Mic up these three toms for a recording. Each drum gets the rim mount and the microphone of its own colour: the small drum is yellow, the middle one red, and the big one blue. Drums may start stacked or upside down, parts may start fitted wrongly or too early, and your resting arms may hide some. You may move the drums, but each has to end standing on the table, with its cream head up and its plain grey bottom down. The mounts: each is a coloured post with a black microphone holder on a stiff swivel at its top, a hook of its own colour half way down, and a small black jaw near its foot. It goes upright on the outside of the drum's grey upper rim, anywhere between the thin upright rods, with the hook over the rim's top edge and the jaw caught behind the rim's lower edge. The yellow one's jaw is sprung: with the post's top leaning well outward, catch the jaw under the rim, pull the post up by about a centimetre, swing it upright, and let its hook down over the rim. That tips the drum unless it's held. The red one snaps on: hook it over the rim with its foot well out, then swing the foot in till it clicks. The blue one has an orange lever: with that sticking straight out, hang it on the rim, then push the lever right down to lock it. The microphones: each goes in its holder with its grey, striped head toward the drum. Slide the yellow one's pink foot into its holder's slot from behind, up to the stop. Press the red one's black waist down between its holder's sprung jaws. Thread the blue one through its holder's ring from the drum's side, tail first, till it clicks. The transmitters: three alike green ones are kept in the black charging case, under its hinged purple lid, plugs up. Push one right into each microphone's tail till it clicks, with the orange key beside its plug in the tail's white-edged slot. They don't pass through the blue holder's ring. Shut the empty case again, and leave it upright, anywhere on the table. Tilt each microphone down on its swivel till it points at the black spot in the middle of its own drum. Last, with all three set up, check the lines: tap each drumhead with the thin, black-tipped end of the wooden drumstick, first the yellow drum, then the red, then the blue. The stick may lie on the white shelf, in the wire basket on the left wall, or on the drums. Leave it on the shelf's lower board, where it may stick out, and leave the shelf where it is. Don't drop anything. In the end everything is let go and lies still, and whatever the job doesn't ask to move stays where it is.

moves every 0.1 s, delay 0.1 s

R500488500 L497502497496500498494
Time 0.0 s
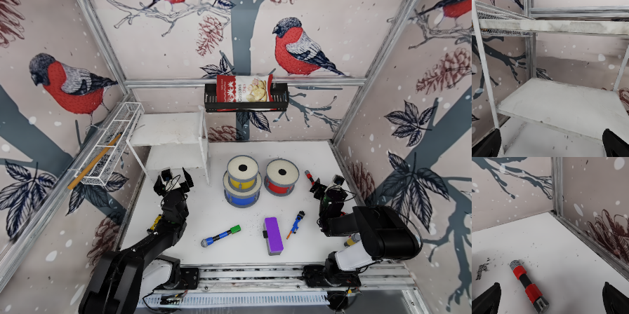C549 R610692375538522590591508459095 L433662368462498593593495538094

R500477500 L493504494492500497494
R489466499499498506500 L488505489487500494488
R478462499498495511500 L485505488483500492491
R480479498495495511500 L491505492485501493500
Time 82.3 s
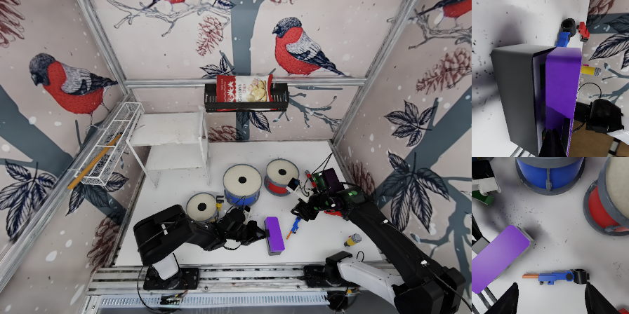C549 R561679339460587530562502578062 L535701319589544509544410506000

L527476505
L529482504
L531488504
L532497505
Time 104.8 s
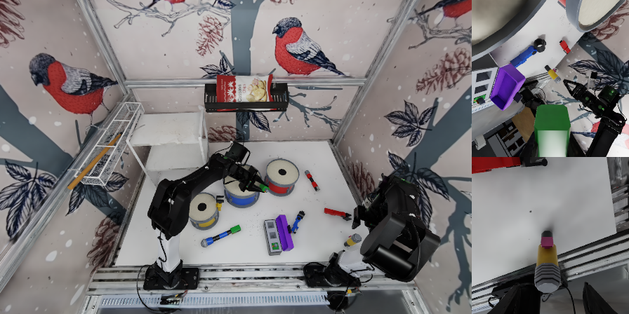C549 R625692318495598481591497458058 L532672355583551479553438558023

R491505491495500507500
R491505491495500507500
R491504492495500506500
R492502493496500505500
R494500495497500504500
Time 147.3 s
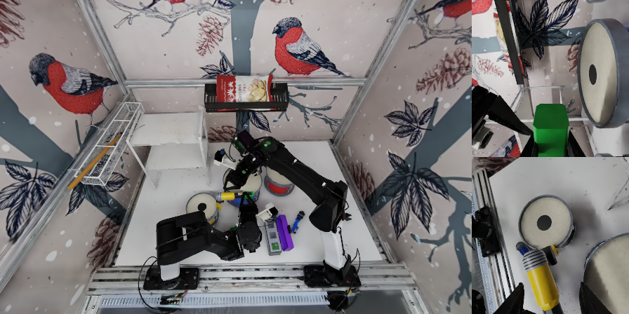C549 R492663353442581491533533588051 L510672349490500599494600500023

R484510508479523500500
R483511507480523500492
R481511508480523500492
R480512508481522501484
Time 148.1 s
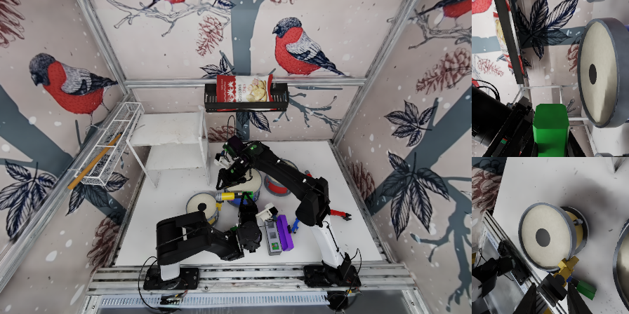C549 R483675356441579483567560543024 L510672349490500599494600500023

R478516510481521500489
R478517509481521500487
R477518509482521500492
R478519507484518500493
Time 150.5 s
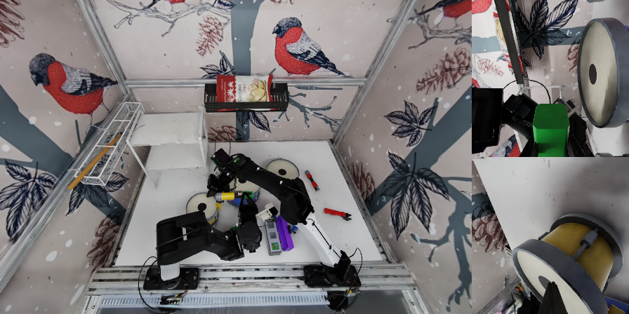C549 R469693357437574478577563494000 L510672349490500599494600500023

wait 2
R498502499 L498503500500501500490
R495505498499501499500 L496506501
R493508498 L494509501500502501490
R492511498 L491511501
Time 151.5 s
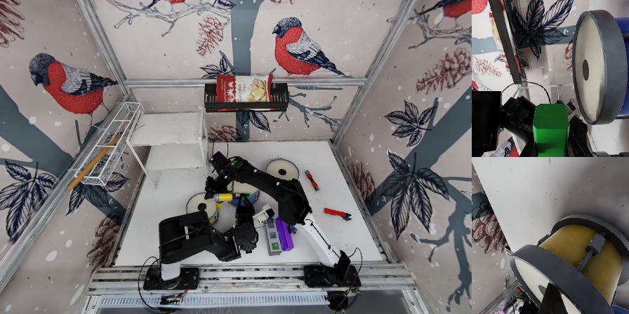C549 R466696355436573478576565493000 L507677349491500600491600499023

R503508501 L497501500
R504508501500501497500 L497501500
R504508500500501497500 L492501500
R504508500500501497500 L488501500
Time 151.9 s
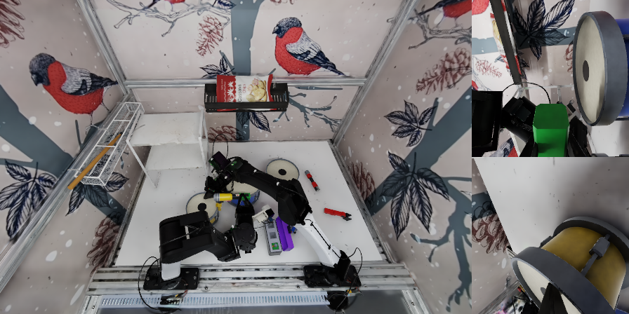C549 R465696356435573478575566494000 L507676349492499600492600500023

R505508500499501496500 L485499500
R506508500499501496500 L485495500
R506508500499501496500 L482493500501499497490
R506508499499501496500 L480493500501498497490
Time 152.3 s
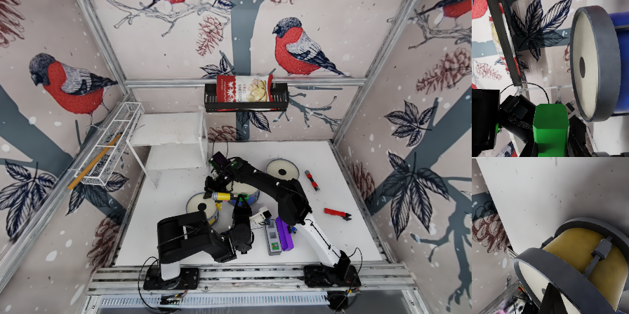C549 R465696356434572478575566494000 L504677349494500600490599500023

R506507499499501496500 L481494500501498497490
R506507499499501496500 L481494500501498497490
R506507499499501496500 L482495500500498497490
R506507499499501496500 L482495500500498498490
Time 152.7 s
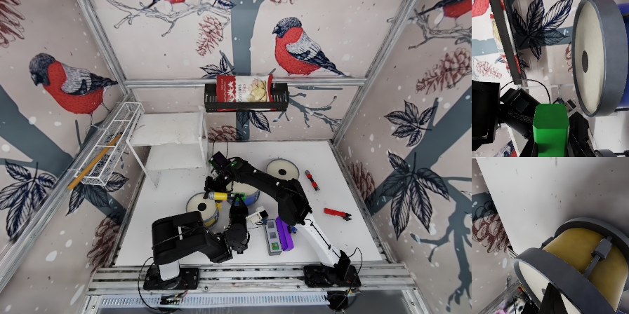C549 R465696356434572478575566494000 L502676349496499600491600501023

R506507499499501496500 L481496500500497498490
R506507499499501496500 L483498500500497499490
R506507499499501496500 L488499499
R506507499499501496500 L490498500
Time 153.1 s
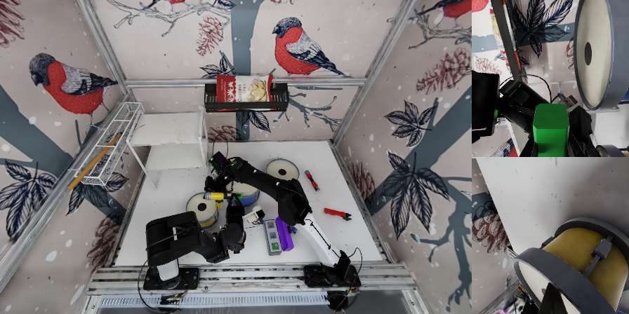C549 R465696356434572478575566494000 L499676349495499600491600500023

R506507499499501496500 L491498500
R506507499499501496500 L491498500
R506507499499501496500 L491498500
R506507499499501496500 L491498500
R506507499499501496500 L491498500
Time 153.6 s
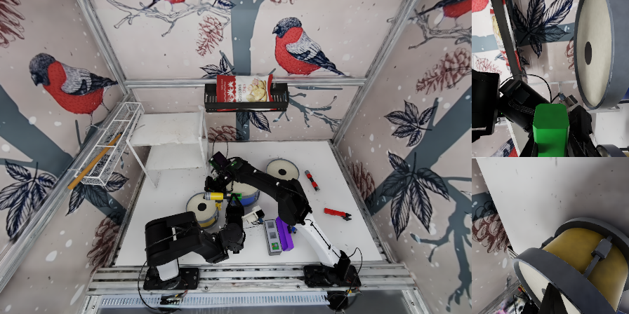C549 R465696356434572478575566494000 L498675349495499600491600501023

R506507499499501496500 L494500500
R506507499499501496500 L497500500
R506507499499501496500
R506507499499501496500 L498500500
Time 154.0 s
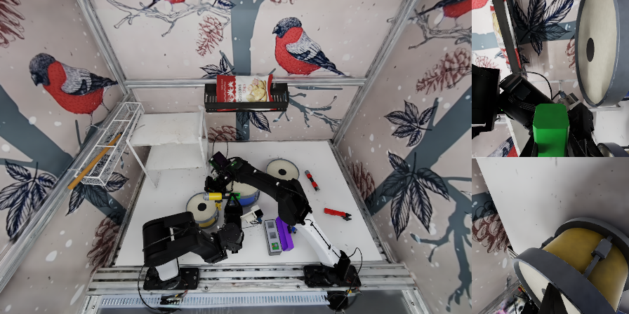C549 R465696356434572478575566494000 L497675349494499600492600501023

R506507499499501496500
R506507499499501496500
R506507499499501496500
R506507499499501496500
R506507499499501496500
R506507499499501496500
R506507499499501496500
R506507499499501496500
R506507499499501496500
R506507499499501496500
R506507499499501496500
R506507499499501496500
R512500501499501496500 L498499500500499497490
R519493503499501496500 L497497500500499493490
R528482506501501496500 L495495500500499488490
R535470507502500496500 L493493500500499484490
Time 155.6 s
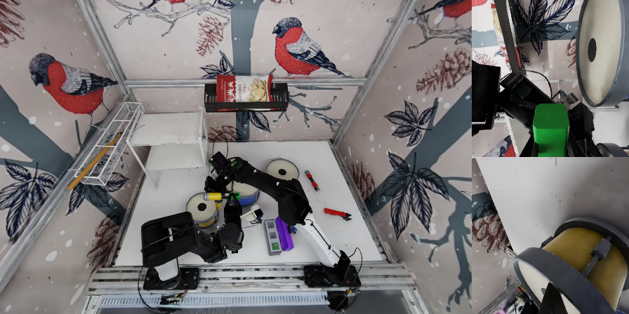C549 R466696355435573478576565494000 L497674349494499600498600501023

R536463510503500497500 L493494500500500483490
R532454514511498497500 L493493500501500480490
R529447518519497496500 L493492500501501477490
R528441519525495495500 L492492501501501475490
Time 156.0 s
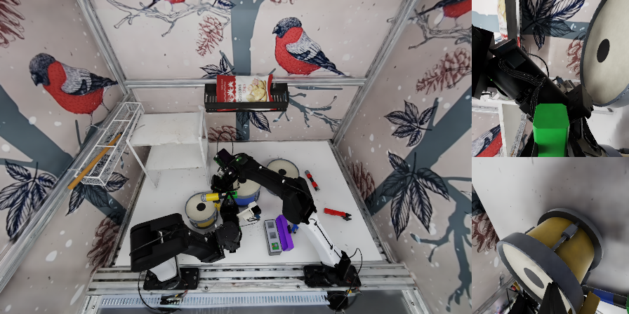C549 R476693357445581480583556496000 L493672349492500600516599502023

R526434515528494497500 L493491501501502473490
R526429510529492498500 L496492500501503472490
R528427508529492498500 L497494500501504472490
R529429504529491497500 L497496500501505472490
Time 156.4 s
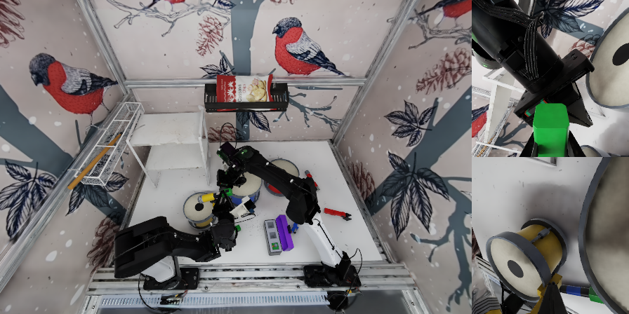C549 R486684362455589496589545511000 L488668349488500599542590505023

R530434500528491496500 L497497500501506472490
R521447498521492499500 L502499500501506480490
R523451496520493498500 L503500500501506481490
R526453496520493498500 L503501501501506481490
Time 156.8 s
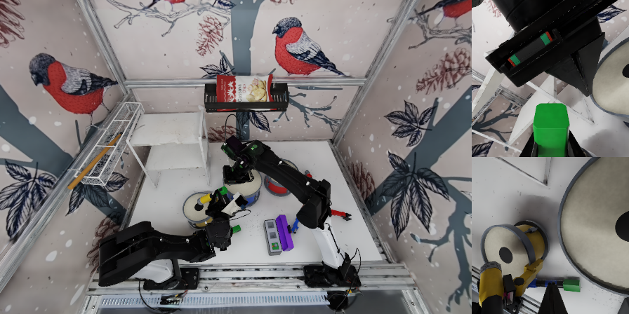C549 R495673361463592511591533525000 L484667349488501599563577507023

R522457496518494499500 L503500501501506483490
R524450494519493499500 L502499501501506483490
R526447494520493499500 L503500500501507483490
R526451493519494499500 L504500500501507484490
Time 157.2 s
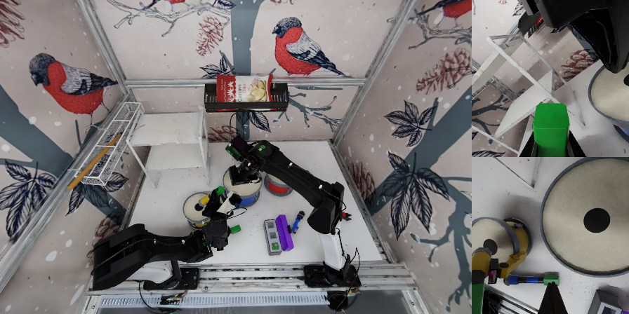C549 R504667359472593522592520534000 L481667348488501599576564508023

R528453492518494499500 L506501500500507488490
R526456493517495500500 L508501501500506493490
R523459493515495500500 L510502501500506496490
R518462494514496501500 L510502501500507497490
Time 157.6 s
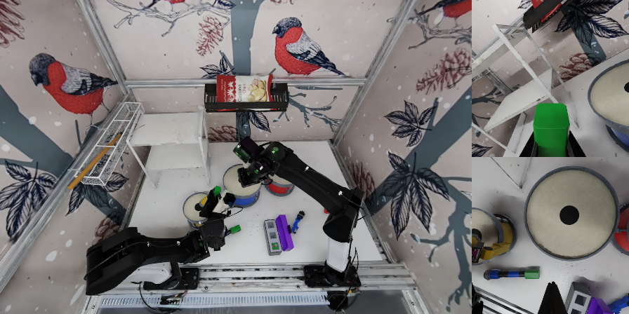C549 R514660356478592533591508540000 L479667348488502599582556509023

R513466496512496502500 L510502501500507498490
R511469496510497503500 L511502501500507499490
R508471497509497504500 L511502501500507500490
R507471496508497505500 L512502500499506501490
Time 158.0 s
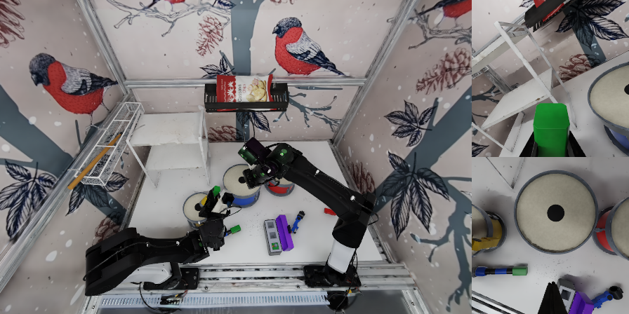C549 R519657355482591538591501542000 L479667348488502599584554509023

R506471496507497505500 L512502500499506501490
R505471496507497506500 L511502500499506501490
R505472496507498506500 L511502500499506502490
R504472496507498506500 L509501500500505501490
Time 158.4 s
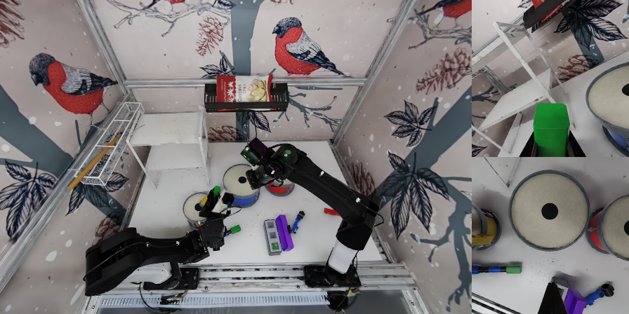C549 R521656354484590540590497543000 L480667349490502599584553507023

R502473497507498507500 L507501500500504501490
R499475498506498507500 L505501500
R498476498505498508500 L504501500500502501530
R496476499505498508500 L503501500500501501530
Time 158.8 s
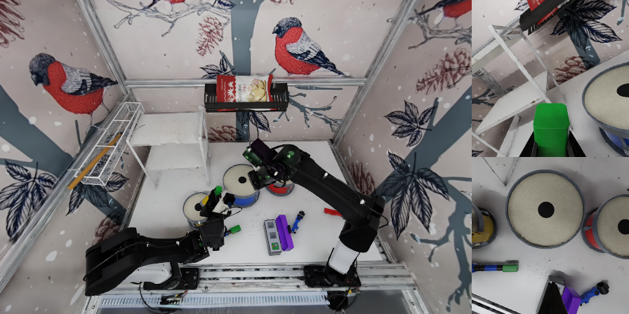C549 R523655354484590541590496544000 L481667349492502600584554505027

R496476499505498508500 L501501500500500501524
R496476499505498508500 L498499500
R496478499505499508500 L497497500
R495482501504499507500 L497497500
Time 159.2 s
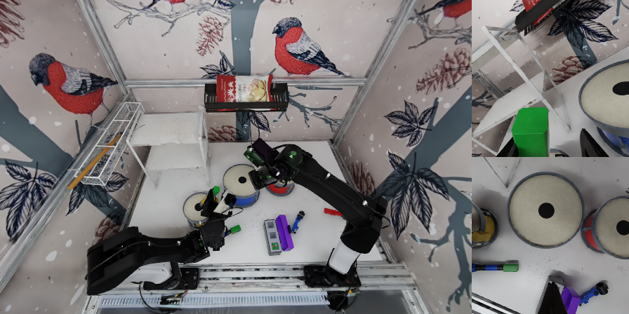C549 R523653353483589542590496544000 L482668349494503600583555504052

R494488502503499505500 L497497500
R494494503501499504500 L497497500
R495499502 L498497500
R497501501 L498497500
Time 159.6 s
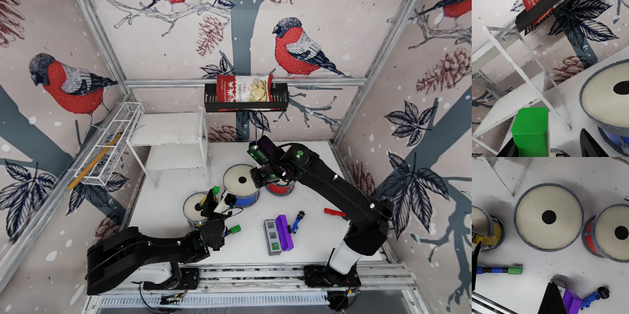C549 R522649353478587545589499545000 L482668349493502600583555504052

R498501501 L499498500
L499498500
R500502501
R500502501
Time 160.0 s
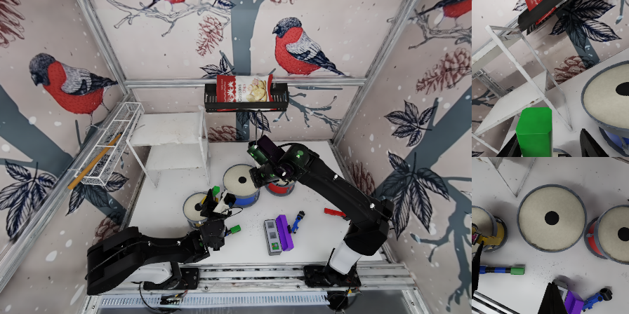C549 R522649353477586545589501545000 L481668349492502600584555505052

R501502501
R501502501
R501502501
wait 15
R510507499499498498514 L500499490
R520512499498496497508 L500498479
R532515497497493497511 L499499474
R539509496499491499500 L494504475498498503500
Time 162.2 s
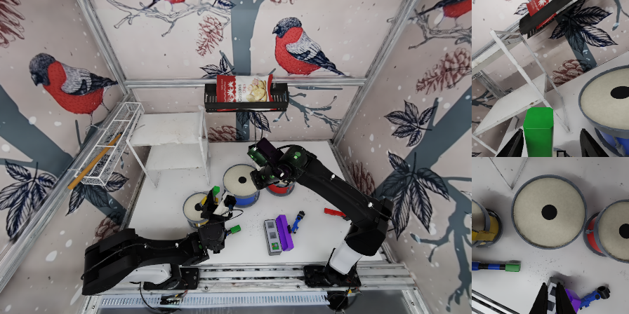C549 R526656354481590540588498548009 L483664344496500600586550504052

R539504495500489500500 L491508478498496505500
R537504495500488500509 L492510486498496506500
R535508496499487499509 L492511493498496506500
R535513495498486498505 L493510498498497506500
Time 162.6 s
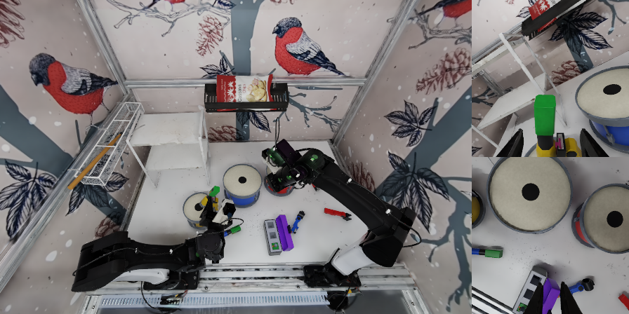C549 R541660353480591536584497554021 L482664339495500600586550504052

R522507495499489499500 L495509499498498505500
R522507494500488500511 L496509499499498505500
R526508494500487500511 L497509499499499504500
R535513492498487499506 L498508499499499504500
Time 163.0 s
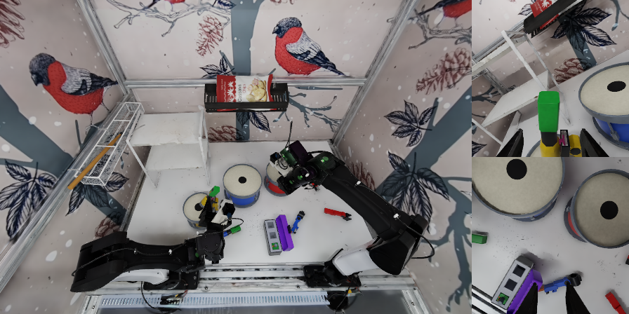C549 R550665353480593531579496562031 L481665338493501600585553505052

R525506495499490499500 L499504500
R522507494499488499509
R524510493498487499509
R534516491497487498505
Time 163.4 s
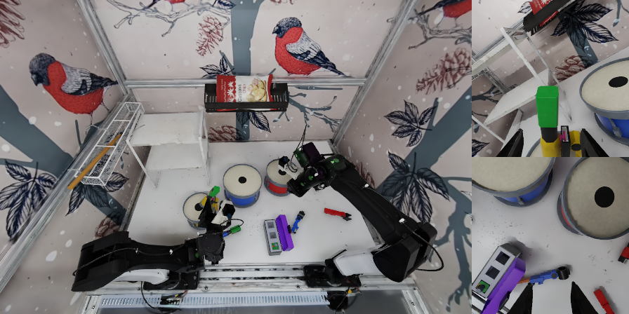C549 R560670353480594527574496568040 L481666338492501600584554506052

R526509492498490498500
R523509491499488499510
R524510491498486499510
R534516490497486498506
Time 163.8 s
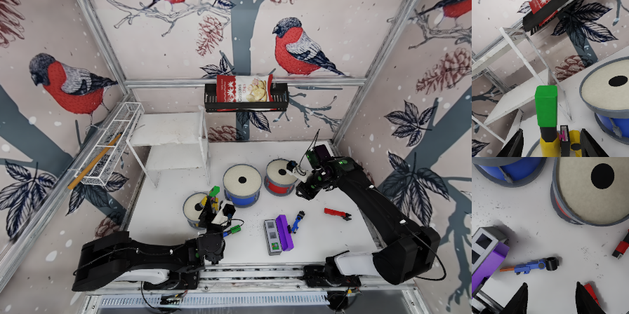C549 R570674353481595524568495573049 L481666338492501600584554506052

R524510492497489498500
R522511490497487499500
R524512490497486499500
R533519489495487498500
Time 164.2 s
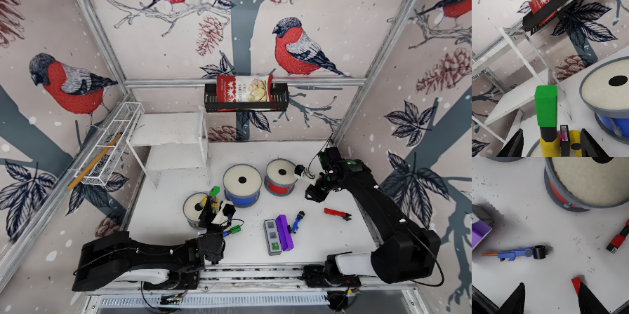C549 R581679352483596521562494578050 L481666338492502600584555506052

R523514490496489498500
R521514491495487499500
R524517492495486499500
R533522491493487498500
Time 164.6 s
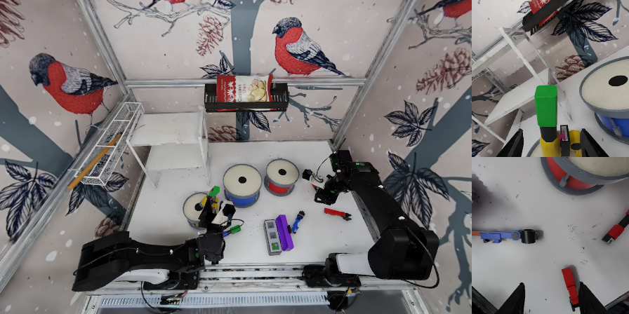C549 R591683352485597517555494583050 L481666338492502600584555506052

R522517490494490499500
R520516490495488499500
R525517490495487498500
R533522489493487498500
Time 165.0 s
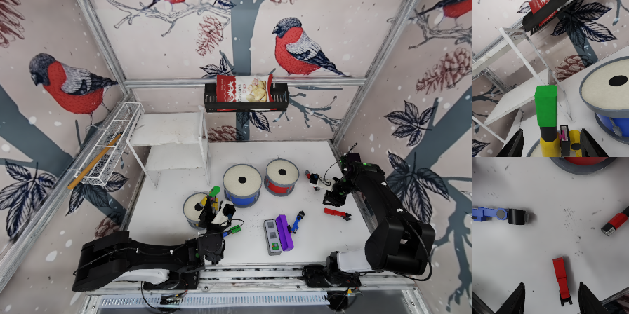C549 R600688352487598514548494588050 L481666338492502600584555506052

R524518489493490498500
R522517489493489498500
R521515489494489498500
R523517488493490498500
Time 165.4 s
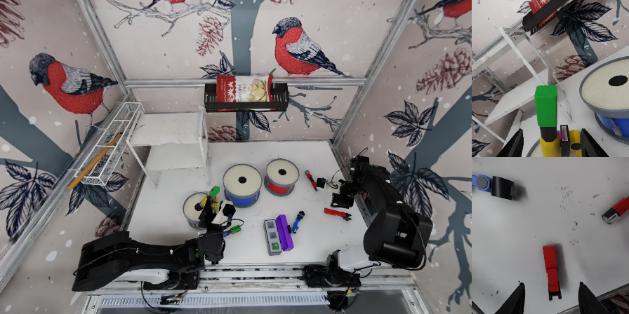C549 R609693352488599511541495591050 L481666338492502600584555506052

R522516488493492498500
R515513489494492498500
R509513489494494499500
R506512488494495500500
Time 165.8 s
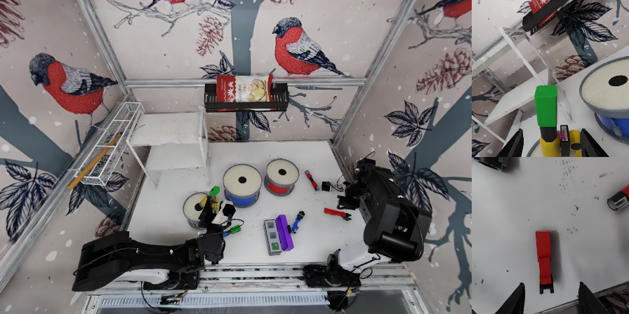C549 R617697352491599509534495594050 L481666338492502600584555506052

R504513487494496501500
R503512488494497501500
R502511488494498501500
R502511488494498501500
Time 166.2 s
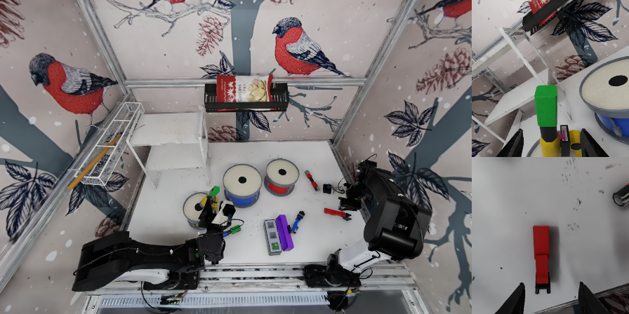C549 R619700352492599508531495595050 L481666338492502600584555506052

R502511488494499501500
R500509487493499501500
R498506488494499501500
R497505487494499502500
